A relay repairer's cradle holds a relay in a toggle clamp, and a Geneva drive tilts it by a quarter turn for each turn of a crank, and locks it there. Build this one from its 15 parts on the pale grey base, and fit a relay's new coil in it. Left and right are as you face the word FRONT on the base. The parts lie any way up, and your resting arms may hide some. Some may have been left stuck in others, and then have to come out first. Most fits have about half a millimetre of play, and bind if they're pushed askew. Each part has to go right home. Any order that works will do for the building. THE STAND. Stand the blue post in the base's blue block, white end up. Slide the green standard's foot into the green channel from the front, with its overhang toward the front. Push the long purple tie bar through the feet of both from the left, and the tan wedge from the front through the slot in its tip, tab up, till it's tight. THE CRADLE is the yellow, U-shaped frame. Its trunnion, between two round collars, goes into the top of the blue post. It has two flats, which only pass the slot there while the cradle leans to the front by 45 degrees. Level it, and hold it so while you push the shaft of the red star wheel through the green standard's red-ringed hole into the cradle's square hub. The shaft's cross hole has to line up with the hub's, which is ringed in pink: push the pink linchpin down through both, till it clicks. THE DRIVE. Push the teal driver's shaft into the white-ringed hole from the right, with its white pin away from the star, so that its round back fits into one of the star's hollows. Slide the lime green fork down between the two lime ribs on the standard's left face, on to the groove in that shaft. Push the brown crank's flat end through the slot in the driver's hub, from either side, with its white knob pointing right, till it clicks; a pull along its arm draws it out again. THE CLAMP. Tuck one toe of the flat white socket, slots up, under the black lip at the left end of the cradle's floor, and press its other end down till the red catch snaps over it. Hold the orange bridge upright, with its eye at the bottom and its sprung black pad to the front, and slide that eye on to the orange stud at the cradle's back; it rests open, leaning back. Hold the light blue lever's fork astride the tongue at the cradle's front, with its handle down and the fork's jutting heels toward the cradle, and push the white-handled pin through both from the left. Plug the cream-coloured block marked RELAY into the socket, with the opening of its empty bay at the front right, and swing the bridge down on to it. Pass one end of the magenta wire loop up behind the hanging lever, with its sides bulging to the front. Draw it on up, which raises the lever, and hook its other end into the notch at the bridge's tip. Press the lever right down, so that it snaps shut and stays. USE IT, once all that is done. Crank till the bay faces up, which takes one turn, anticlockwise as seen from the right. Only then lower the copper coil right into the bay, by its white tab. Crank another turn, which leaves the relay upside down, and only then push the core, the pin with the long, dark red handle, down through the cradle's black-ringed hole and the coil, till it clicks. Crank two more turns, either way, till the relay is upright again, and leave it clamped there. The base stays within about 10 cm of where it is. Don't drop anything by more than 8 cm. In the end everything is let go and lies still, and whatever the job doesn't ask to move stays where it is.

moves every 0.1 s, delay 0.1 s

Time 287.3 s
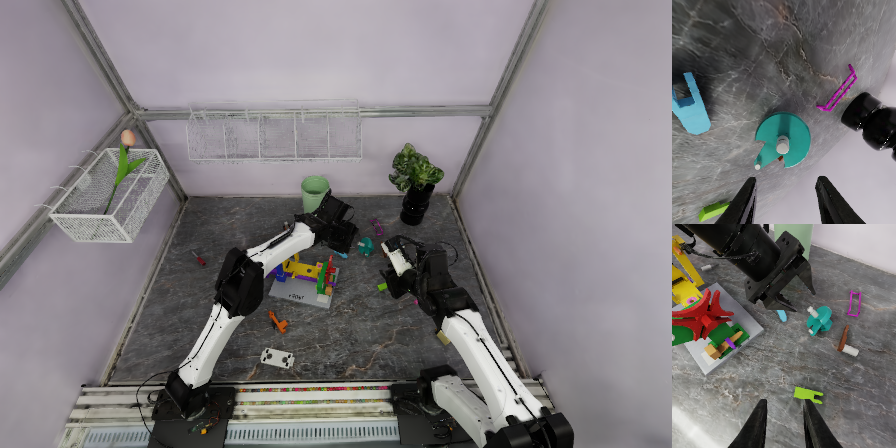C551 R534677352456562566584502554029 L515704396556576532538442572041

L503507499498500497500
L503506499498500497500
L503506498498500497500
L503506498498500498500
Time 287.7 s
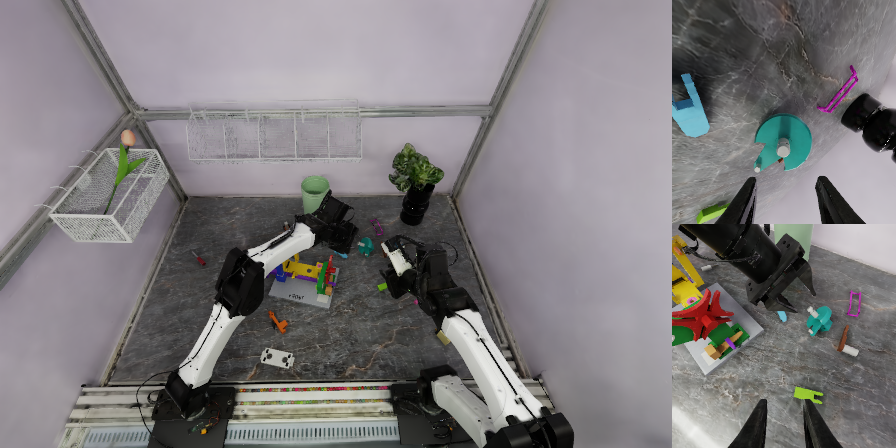C551 R534677352456562566584502554029 L516705396557576532537442573041

L502505498
L502502499
hold
hold
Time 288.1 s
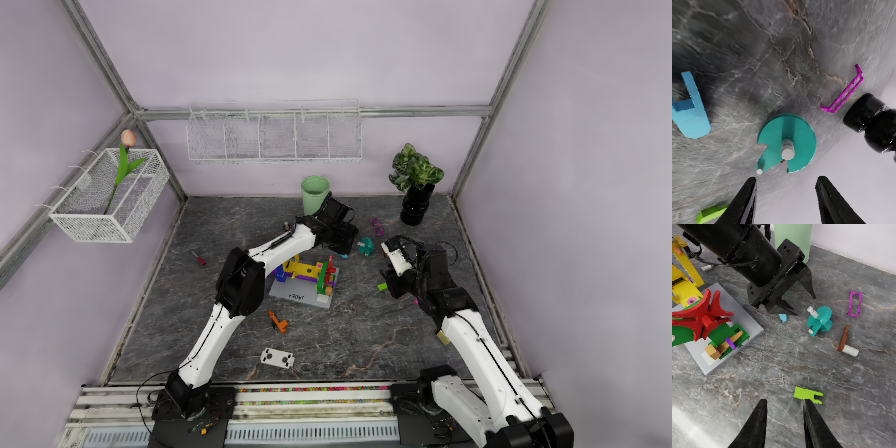C551 R534677352456562566584502554029 L516706396558576531536442573041

hold
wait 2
L504505503
L507509506
L509510507
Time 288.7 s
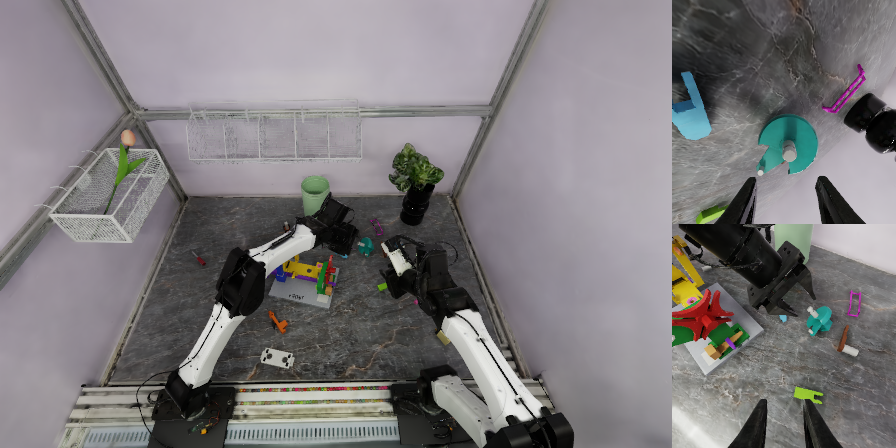C551 R534677352456562566584502554029 L517707396558576531536443574041

L509507506
L507502504
L506499505501499500500
L505499504
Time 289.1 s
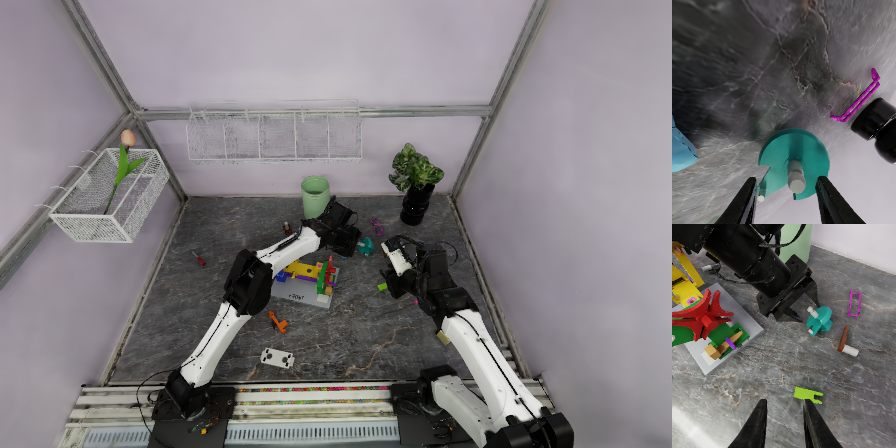C551 R534677352456562566584502554029 L519712397558576530536443574041

L504501504
L503503504
L503502504
L501500504
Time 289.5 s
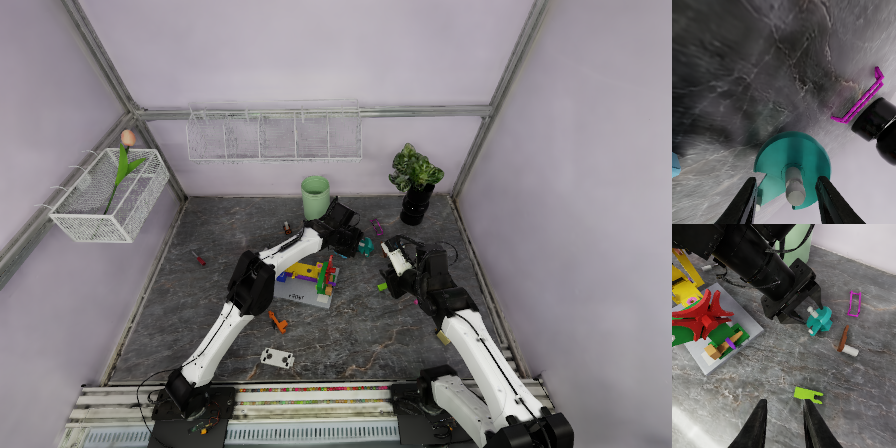C551 R534677352456562566584502554029 L521713398558575530536443574041

L500498502
L500496502
L500495502
L500495502
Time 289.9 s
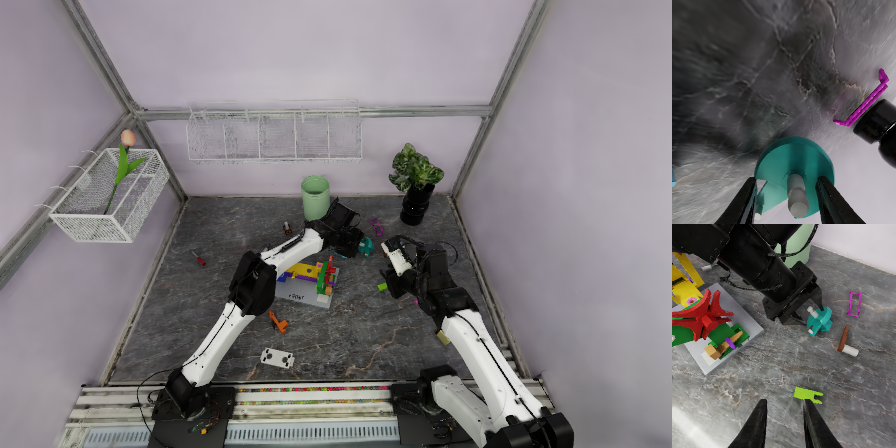C551 R534677352456562566584502554029 L522714398558576530536443574041

L499495502
L499496501
L499499501
hold
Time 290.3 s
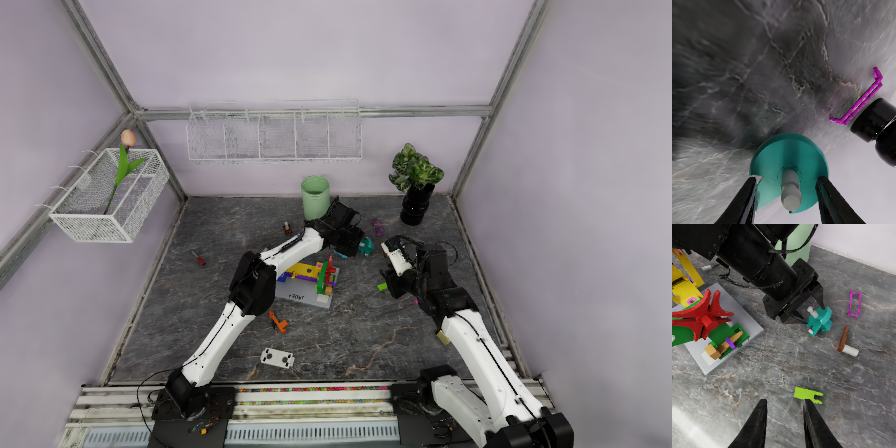C551 R534677352456562566584502554029 L522713398558575530536443574041

hold
hold
hold
hold
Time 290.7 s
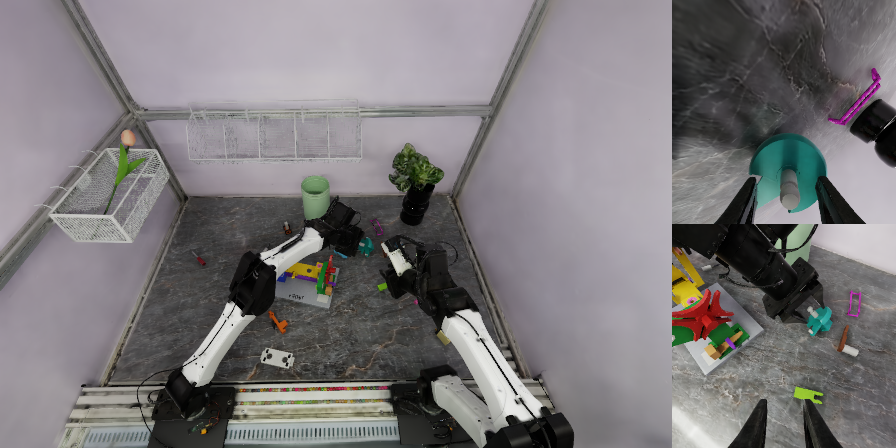C551 R534677352456562566584502554029 L521713398558576531536443574041

L500501500500500500460
L500500500500500500460
L500500500500500500481
L500501500499500500490
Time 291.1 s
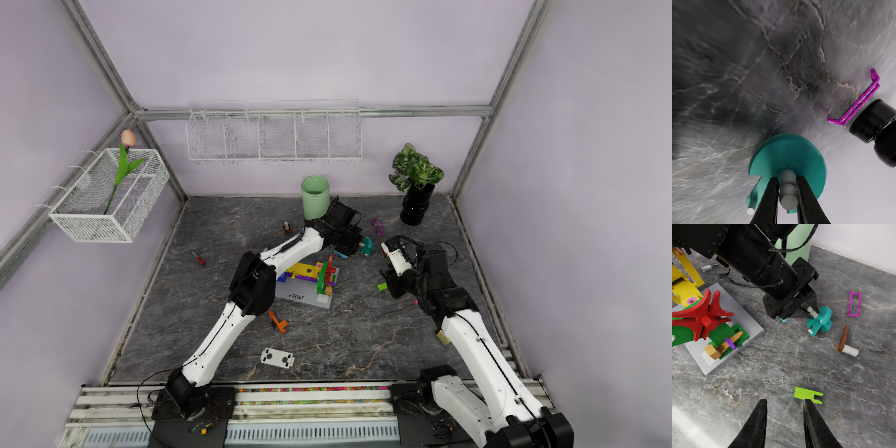C551 R534677352456562566584502554029 L521713399558576531536443574011

L500501500500500500489
L500501500500500500489
hold
hold
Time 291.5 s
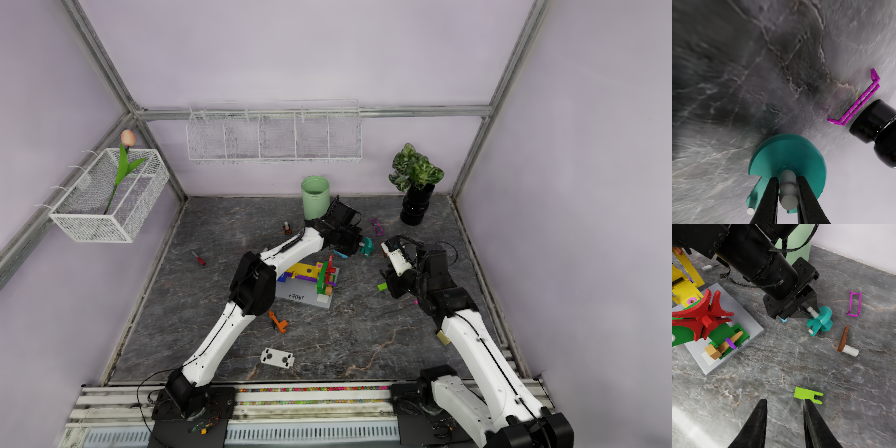C551 R534677352456562565584502554029 L522713399558576531535443574011

L499492498499500500490
L498482496499500501490
L499475497
L500468499
L501474501
L499488499
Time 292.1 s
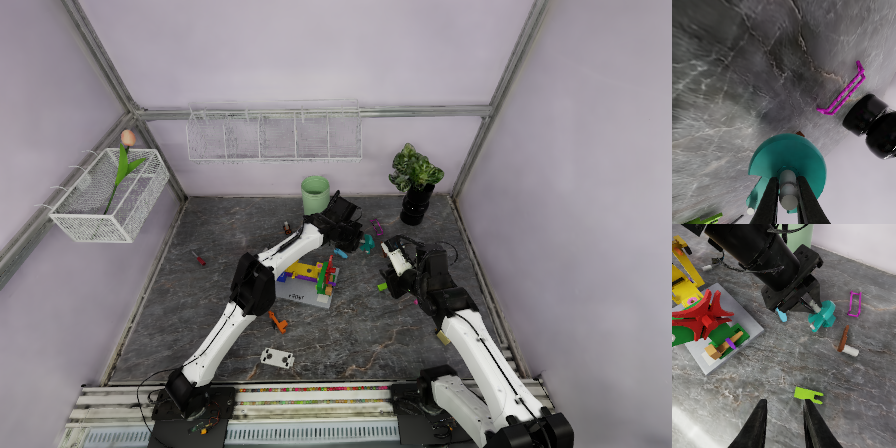C551 R534677352456562565584502554029 L522706399558576531536443574011

L498501497
L498504497
hold
L500498500
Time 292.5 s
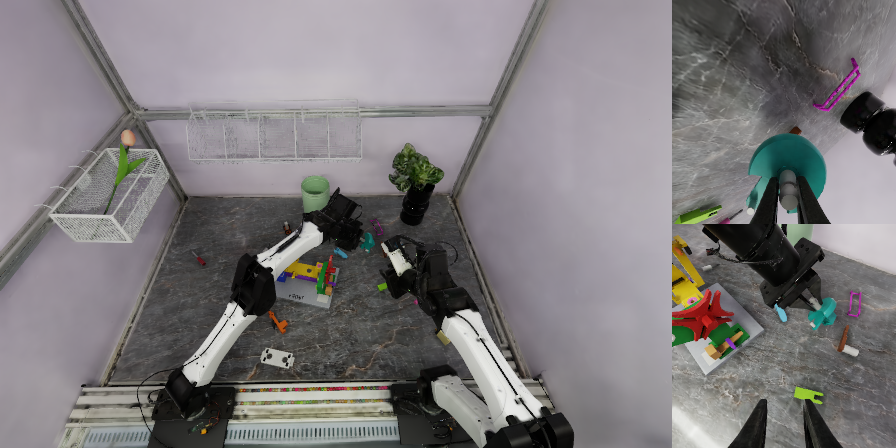C551 R534677352456562565584502554029 L521705398557577530536444574011

L500497500
L500497501
L501497501
L501497501
L501497501
L501498501
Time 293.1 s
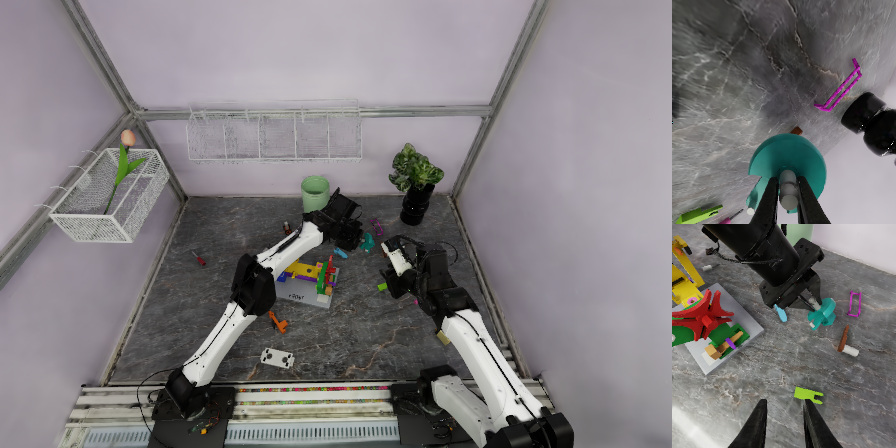C551 R534677352456562565584502554029 L521705398557577530536444575011

hold
hold
R500496502505499497517 L494491500498501496490
R500492503510497494517 L488482499495502494490
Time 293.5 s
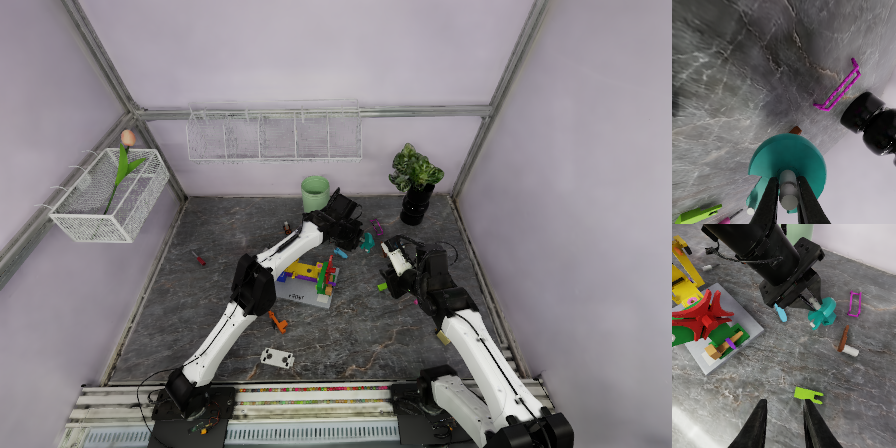C551 R534677352456562565584502554032 L521705398557577530536444575011

R498489504514496492509 L480470496494503491490
R499488505516496490500 L474451496495503488490
R499491505516496490500 L470436496496503486490
R501498504511498491500 L481438499500503487490
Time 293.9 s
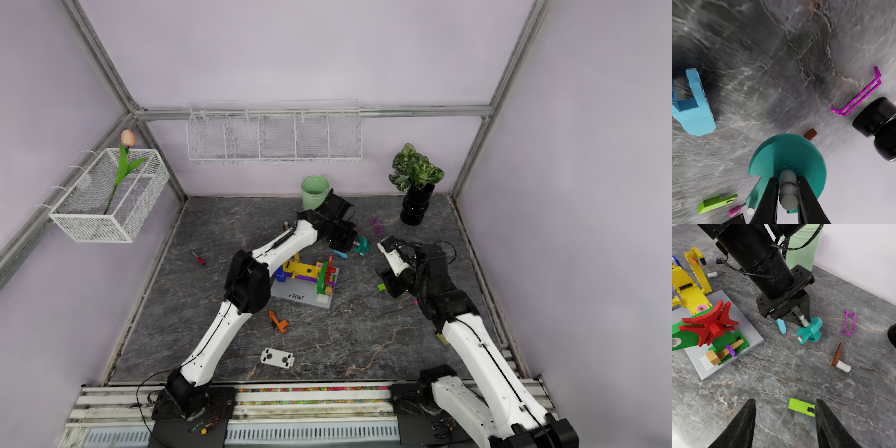C551 R532673353455556570580491559045 L515705396559578522536451579011

R500499505511499491500 L483441494501504487490
R497497505512499491500 L481451486498504488490
R495496505513498491500 L476453481496505488490
R498497505511500493500 L482455487499504489490
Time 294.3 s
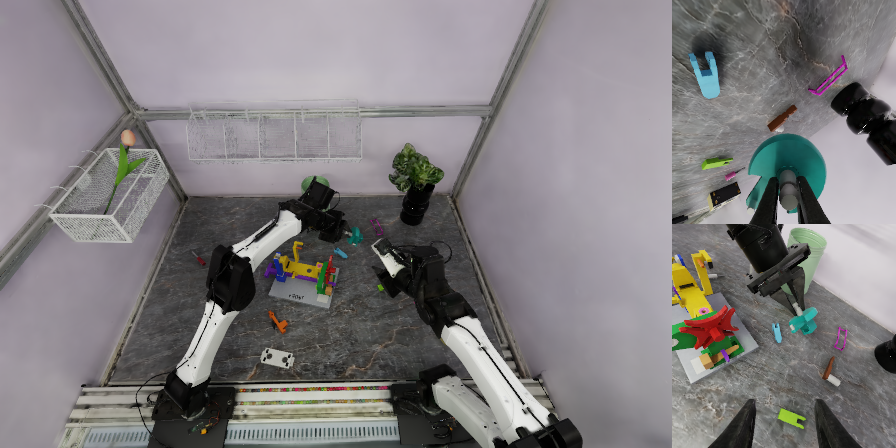C551 R530671354455551573576479561045 L509693395566573519531450581011

R497496506512500492500 L478450489500503487490
R495495507512499492500 L476451485500504487490
R492494507514498491500 L473451479499504486490
R496496507511500493500 L479455484500504488490
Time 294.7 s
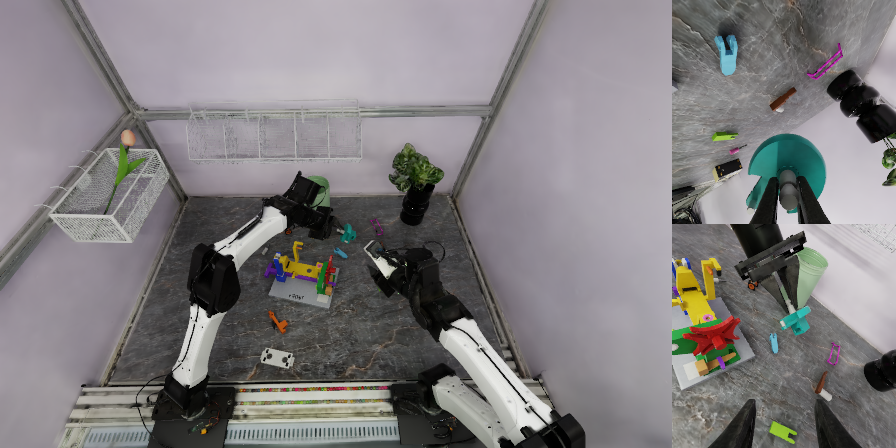C551 R526668354454546576571468562045 L502685391572568516528451582011

R494499507511500492500 L479454482501504487490
R492499508511500492500 L478455478501505487490
R488499508512499491500 L473457471499505487490
R493500508510500492500 L479460477500504488490
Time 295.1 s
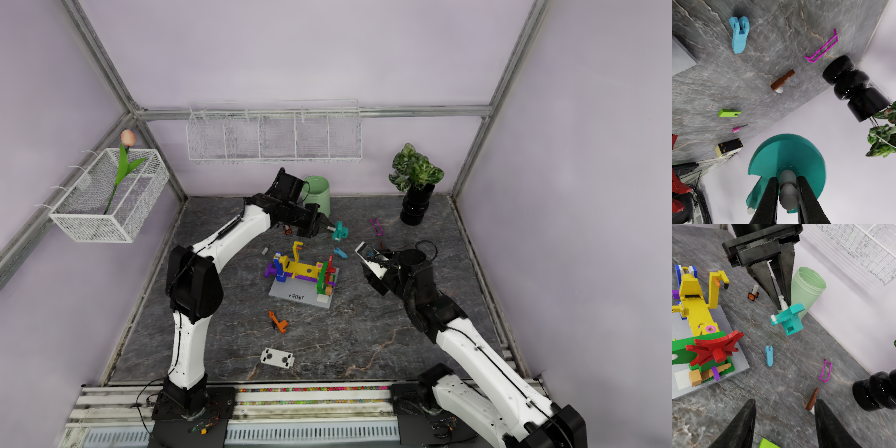C551 R521666355452540578566458562045 L495677387577562514525451583011

R493499508511501492500 L479459476502504488490
R492497509512500492500 L478462472501505487490
R488497508514499492500 L473463467500505487490
R493498508511500493500 L479465474501504488490
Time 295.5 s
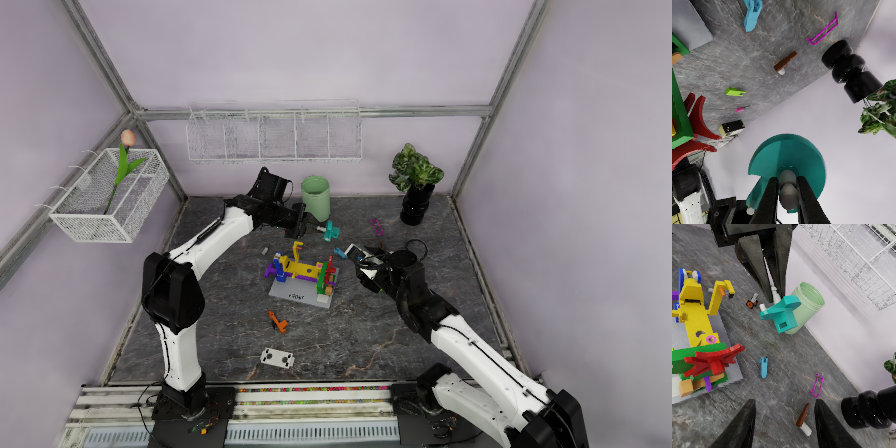C551 R516664357451535580560447560045 L488669381582556512522451584011

R489495508514499492500 L479463473503504488490
R484492509516498491500 L478464470503504488490
R486494508514499492500 L482471473502504490490
R485491509516498491500 L488476482502503492490
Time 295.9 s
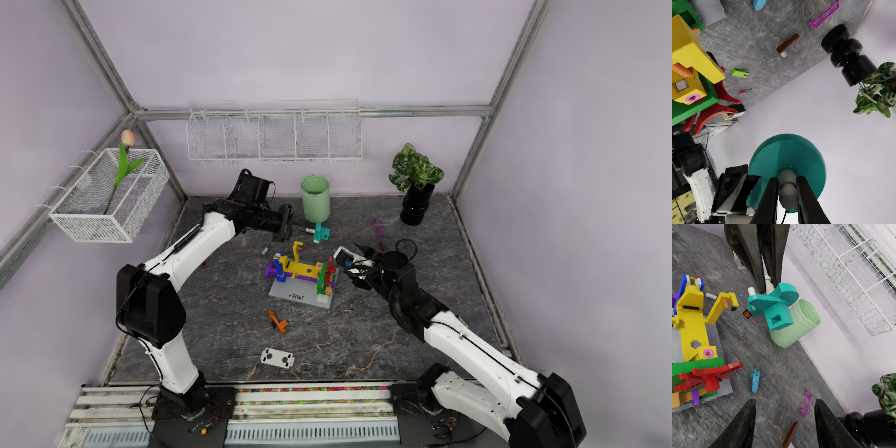C551 R510662358449529581552436557045 L481662374586549511518450585011

R484486510519498491500 L496482488503504494490
R487488508516499493500 L498490490501504495490
R487486508517498492500 L498491491501503496490
R488484508518498493500 L498492491501503496490
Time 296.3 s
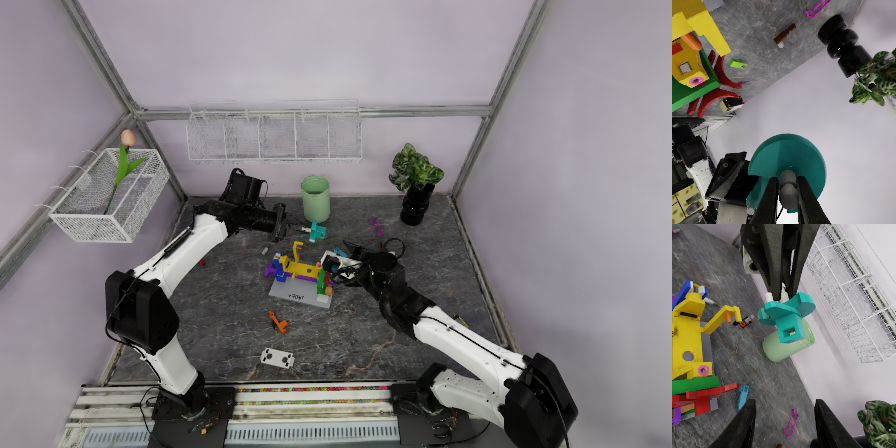C551 R504660360446523581543425551045 L480659373588546511517448584011

R489486507516498493500 L497492492501502496490
R489487506516498494500 L497491493502502497490
R491486505515498494500 L498489496503501497490
R492486504514497495500 L499491498503501498490
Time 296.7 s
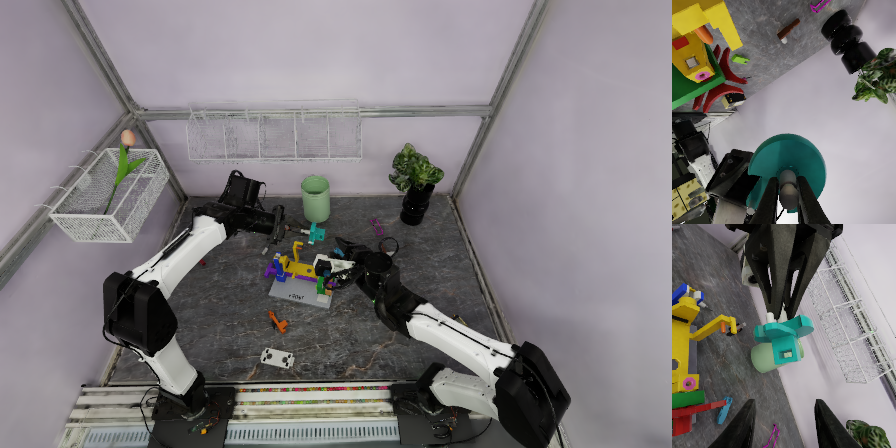C551 R499658361443517580534416542045 L479659371589545509517449584011

R492489503512497495500 L500497499
R494490503510498497500
R493491503513497495500 L500504501
R493492503516495493500 L500503501
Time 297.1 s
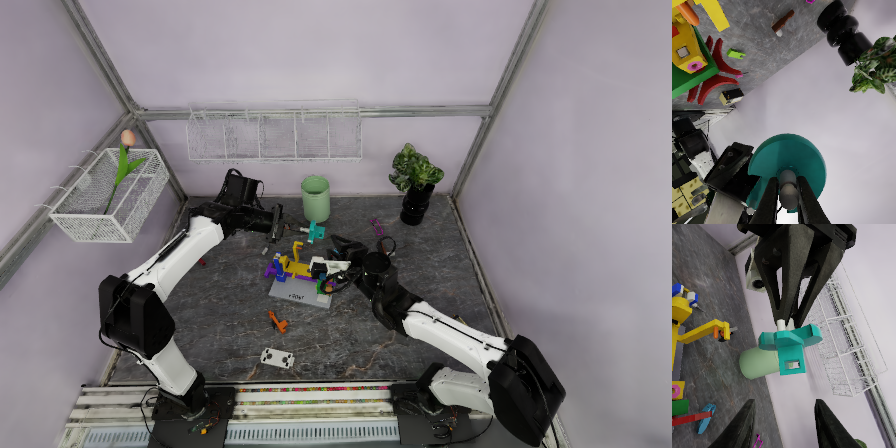C551 R497657362441513580528411535045 L479656370590543509517446583011

R494493503514495494500 L500502501
R498496503513496493500 L500502501
R502499503512497493500 L500502501
R504502503509499494500 L500502501
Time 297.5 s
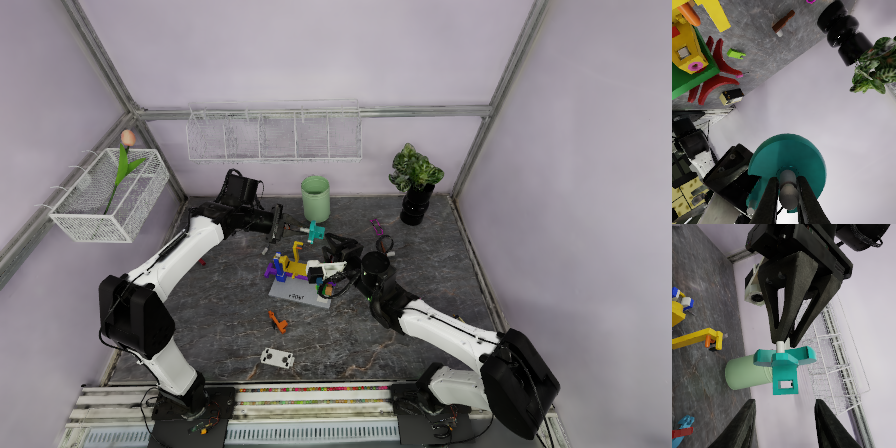C551 R493654362436507577520405525045 L479656370590543509517446583011

R505505503506501496500 L500502501
R505507503503502497500 L500502501
R506508503 L500502501
R506509503 L500502501
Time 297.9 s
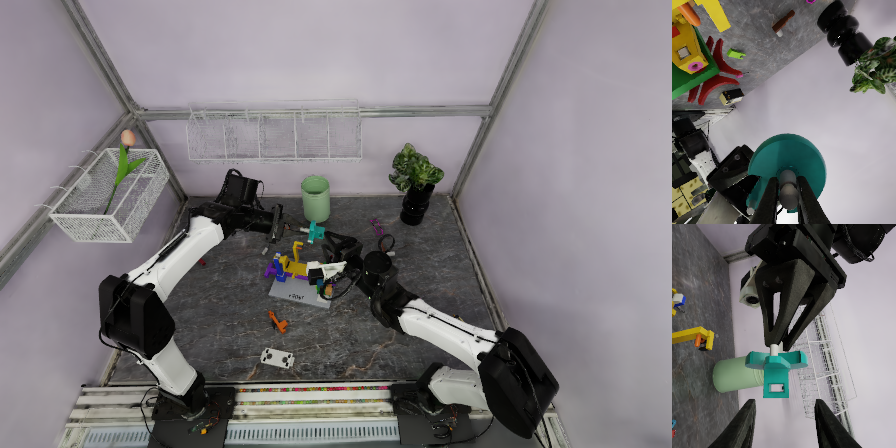C551 R493653363435504576517403519045 L479656370590543509517446583011

R506509503 L500502501
R505508503
R504504502 L500502501
R502500501 L500502501
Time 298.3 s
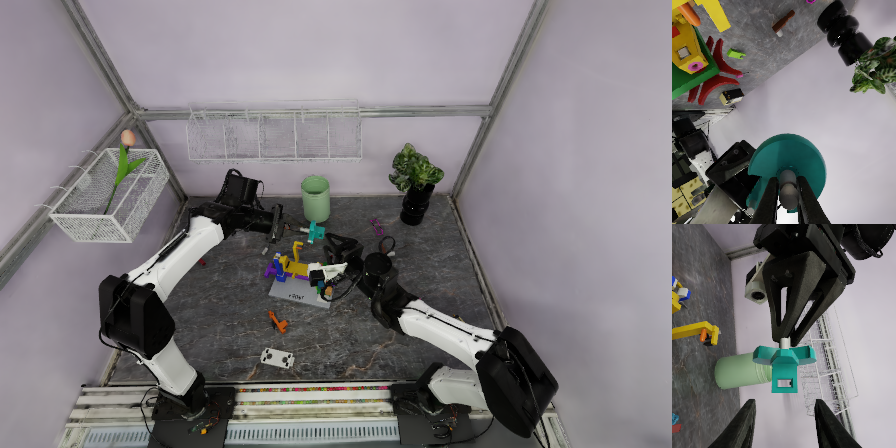C551 R494655363436505576516403519045 L479656370590543509517446583011

hold
hold
hold
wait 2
R497498505
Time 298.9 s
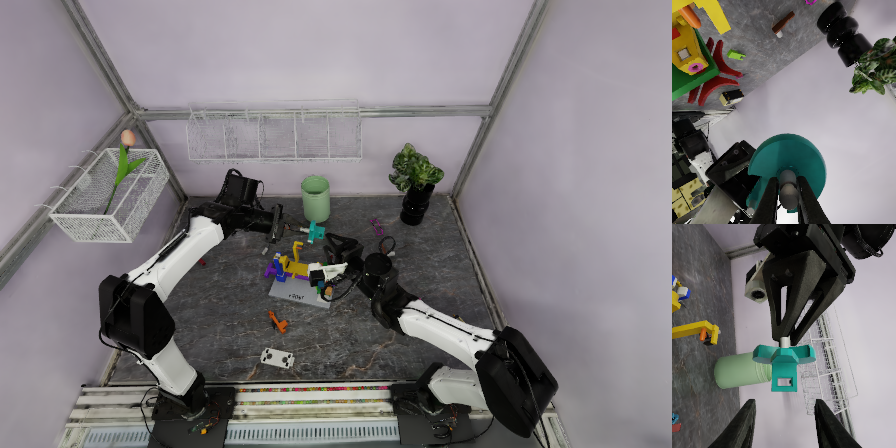C551 R494655363436504577516403519045 L479657370590543510517446583011

R492497509501501501500
R488497513
R487492515502501501500
R490486510503501502500
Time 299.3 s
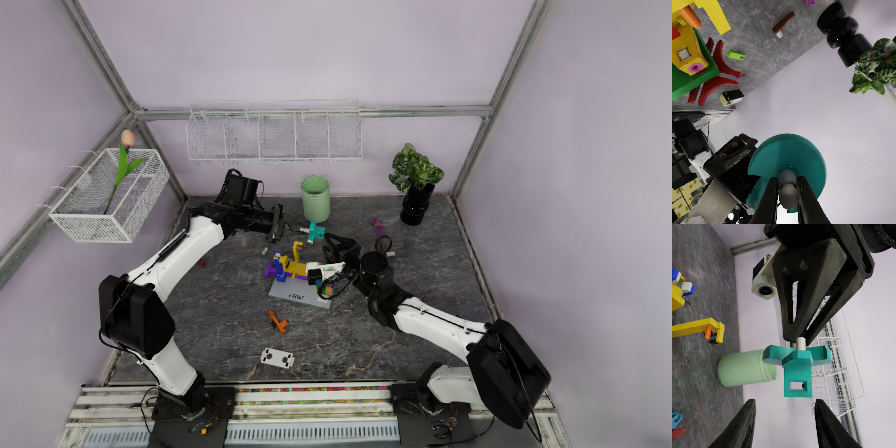C551 R493658365437507577514403520045 L479657370590543510517446583011

R491484509503500502500
R491486508503500502500
R490489509
R491491506
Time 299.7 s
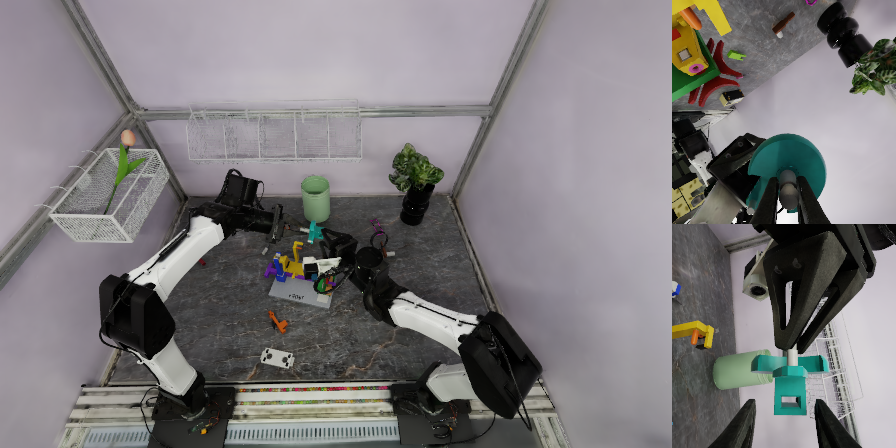C551 R491657368438506578515403519045 L479657370590543510517446583011

R492492506
R492491507
R491492508501499501500
R491492507
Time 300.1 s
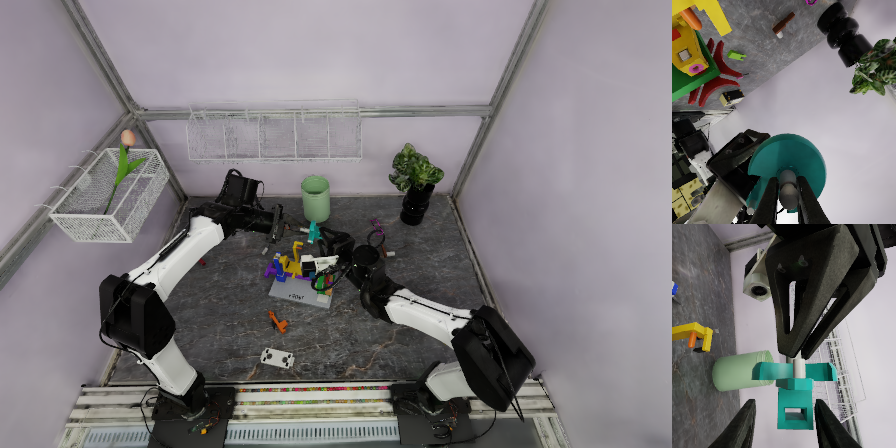C551 R490658370438506578515403519045 L479657370590543510517446583011

R492491504
R493492502
R494493501
R495492501
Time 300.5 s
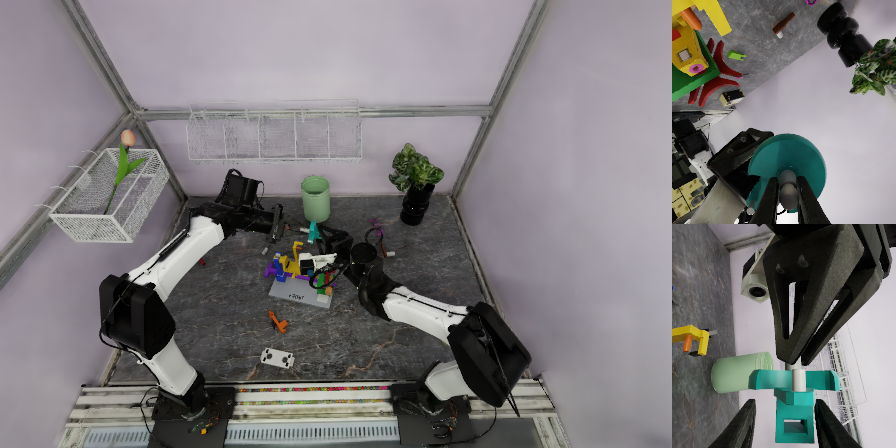C551 R489657371438506578515403519045 L479657370590543510517446583011

R495492501
R494493500
R495494500
R497498500
hold
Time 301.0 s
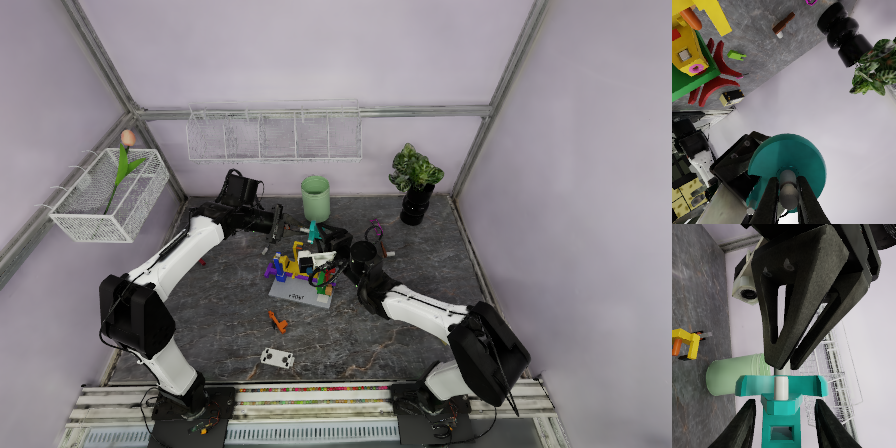C551 R488655372438504578516403518045 L479657370590543510517446583011

R499502500
R499502499
R499502499
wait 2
R498502498500499500500
R496503496500497500500
R496503496
R497502497
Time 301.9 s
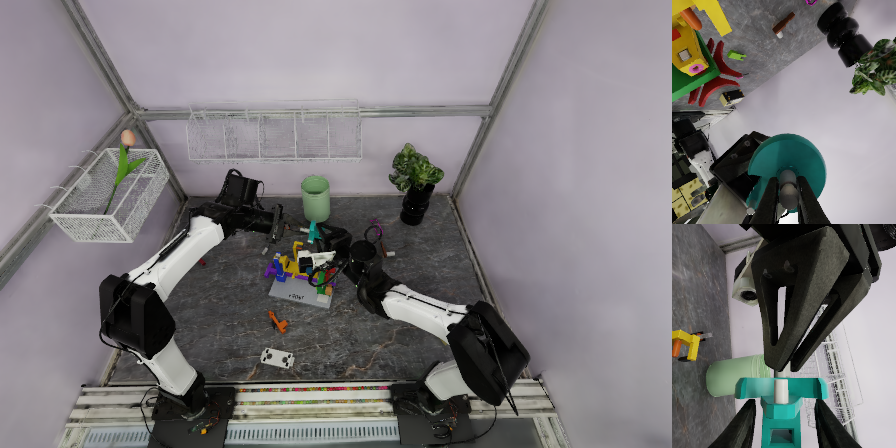C551 R488655372437505578516403518045 L479657370590543510517446583011

R498502497
R499502498
R499502498
R499502498
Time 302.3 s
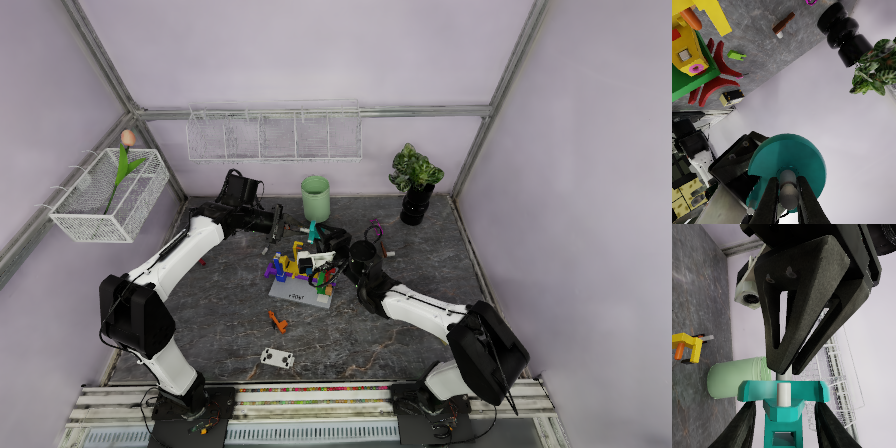C551 R487655372436505577515403519045 L479657370590543510517446583011

R499502498
R500502499
R500502499
R500502498
R500502498
R500501499
hold
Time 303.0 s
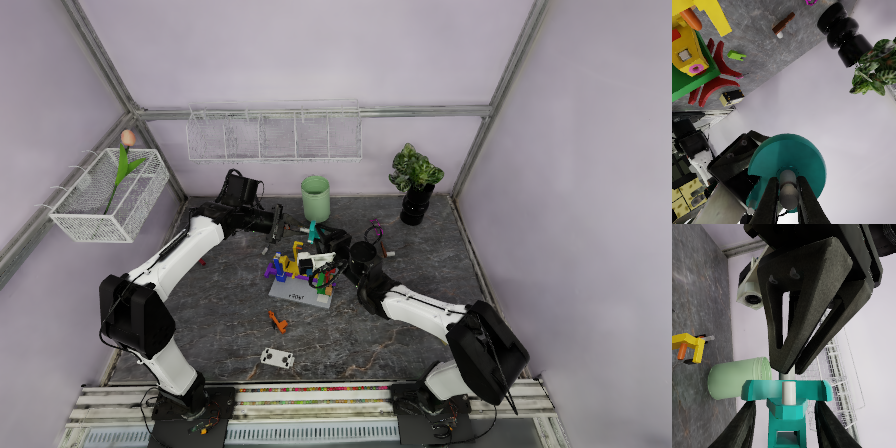C551 R487656371436505577515403519045 L479657370590543510517446583011

hold
hold
R500499500500501500460
R500499500500501500460
R500499500500501500476
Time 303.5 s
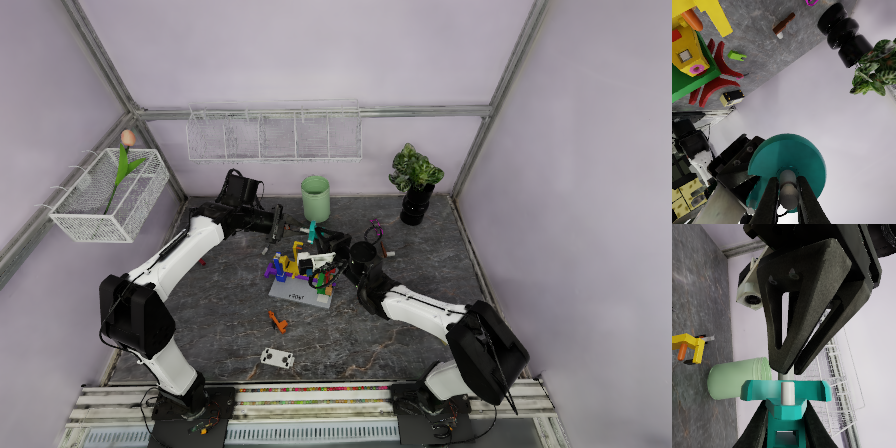C551 R487656371436504577515403518025 L479657370590543510517447583011

R499500500500500499476
R499500499499500499476
hold
hold
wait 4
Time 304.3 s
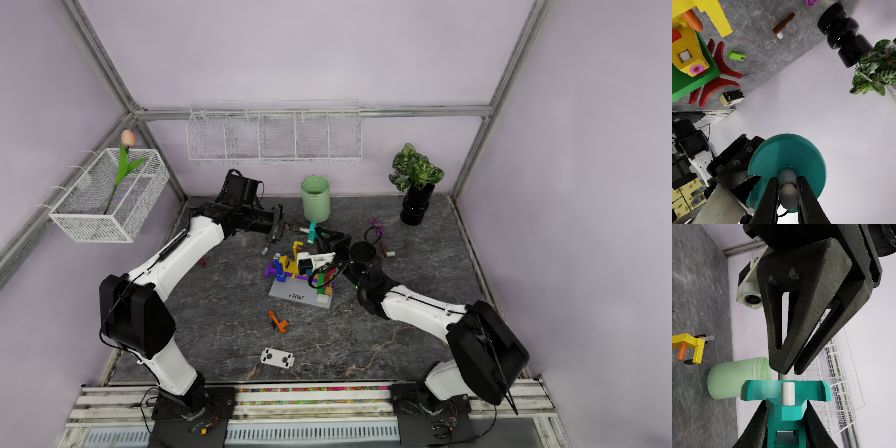C551 R487656371436505577515403518025 L479657370590543510517447583011

hold
hold
hold
L500500501500500500514
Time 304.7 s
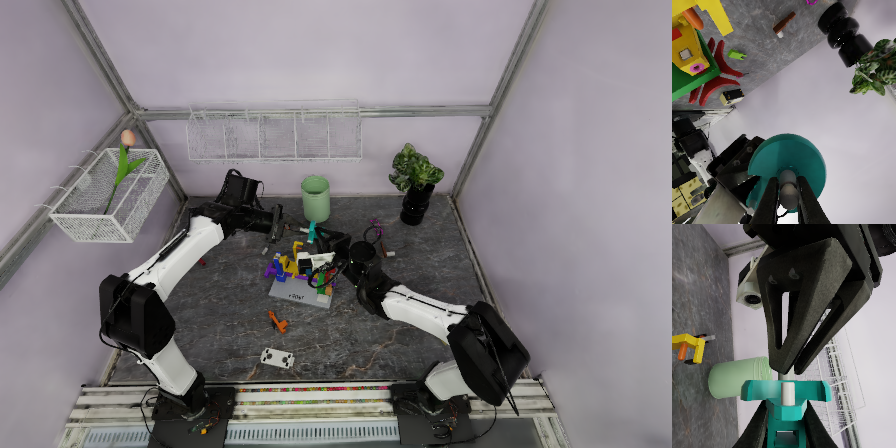C551 R487656371437505577515403519025 L479657370590543509517447583011

L500500501500500500513
L500500501501500500511
R502495502502500502490
R502494502502500502490
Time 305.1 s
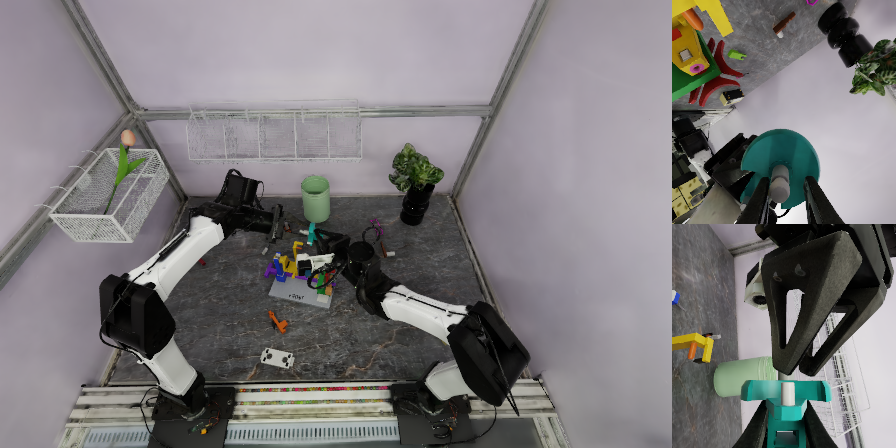C551 R487657371436508577513403521025 L479657370590543509517447583023

R502495502502500502490
R502495502502500502490 L494497499500500500500
R501495501502500502490 L490494497
R500495500502500502490 L487493495499501500500
R500496500 L487492494
R501497501 L489489493
L490488493
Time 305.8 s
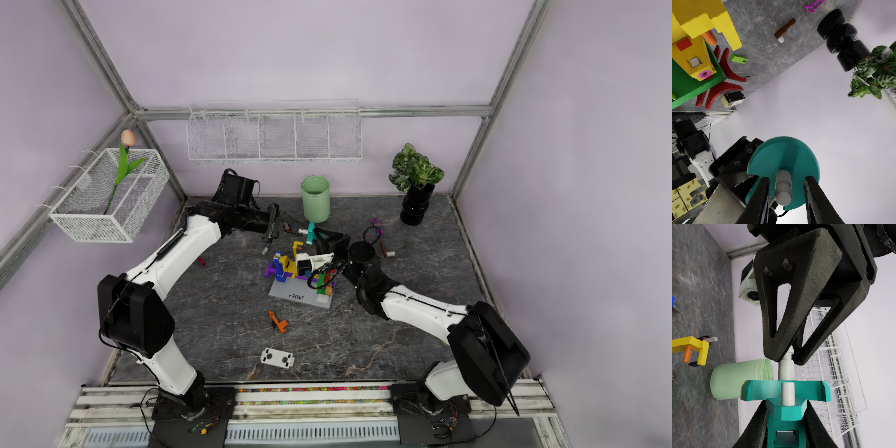C551 R486656370436506576514403519025 L476657371589544510516448584023

L490487493
R501502501 L489488494
R501502501 L490489494500501499500
R501502501 L493490493
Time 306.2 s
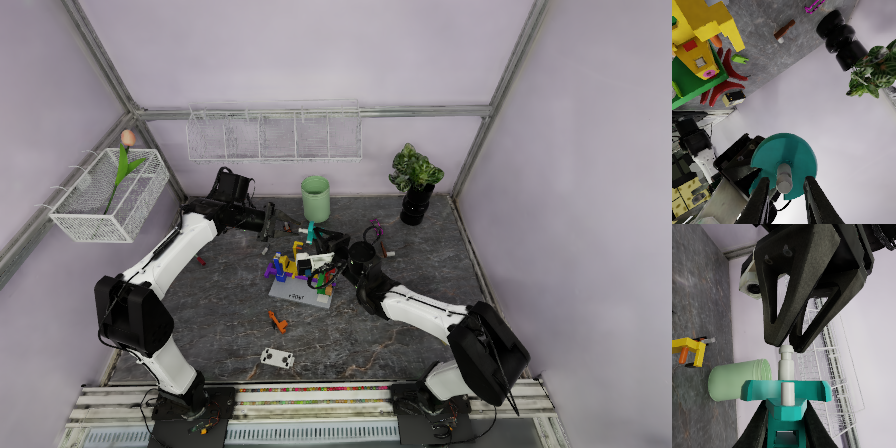C551 R486655371435505576515403519025 L473656371589544510517447583023

R500503500 L496491493
R500503500 L498490493
R500502500 L498490493
R501502501 L498490493
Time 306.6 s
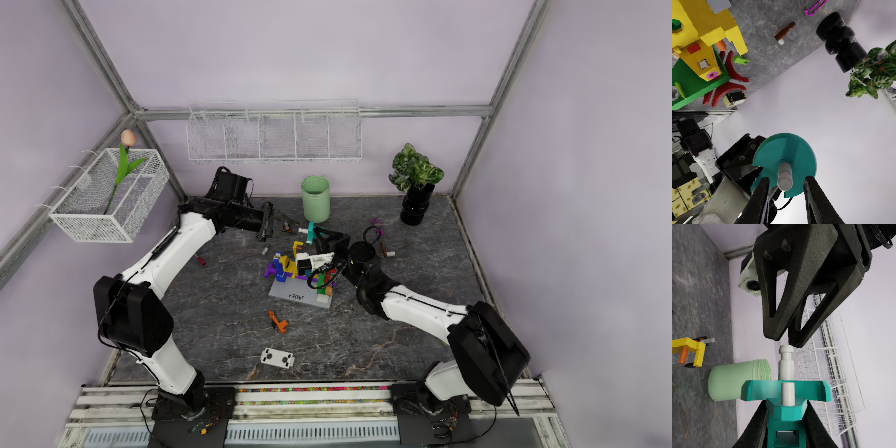C551 R486655371435505576515403519025 L472656371589544510517448584023

R501502501 L498490493
R500502500 L498490494
R500502500 L498491495
R500502500 L499492496
